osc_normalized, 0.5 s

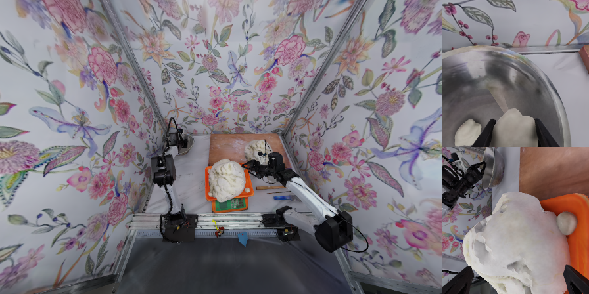R 254 -105 205, 36 79 -50, 3 -55 -84, 93. L 562 362 118, 80 -8 -59, -9 -100 1, 37. Camera -127 59 893, 63 0 -78, 0 -100 0

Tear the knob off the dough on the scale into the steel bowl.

[0.000, 0.000, 0.000, 0.000, 0.000, 0.000, -1.00, 0.049, 0.101, -0.224, 0.001, 0.018, 0.008, 0.23]
